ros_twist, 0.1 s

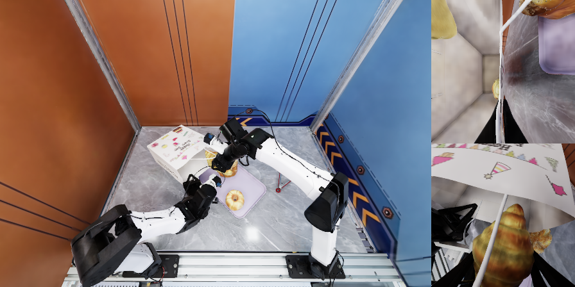R 347 54 203, 24 48 -85, 88 -48 -2, 71. L 312 173 127, 92 29 -26, -21 -18 -96, 2. Camera -54 60 793, 64 1 -76, 1 -100 0

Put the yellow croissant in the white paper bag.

right_twist: {linear: {x: 0.023, y: 0.064, z: -0.059}, angular: {x: 0.00, y: 0.00, z: 0.00}}
right_gripper: {position: 0.070}
left_twist: {linear: {x: 0.000, y: 0.000, z: 0.000}, angular: {x: 0.00, y: 0.00, z: 0.00}}
left_gripper: {position: 0.000}
